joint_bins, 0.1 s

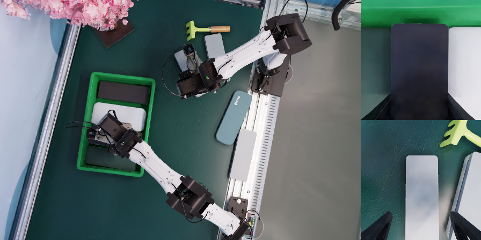R joints 36 91 56 -52 30 84, 268 -221 76, 30 -39 -87, -78 -63 1, 86. L joints -27 136 115 -47 -13 -30, 502 86 54, 42 4 -91, 9 -100 0, 68. Camera 250 88 1191, 3 -10 -99, -98 -22 0

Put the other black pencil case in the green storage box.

128 128 128 128 128 128 241 128 129 126 130 128 128 157
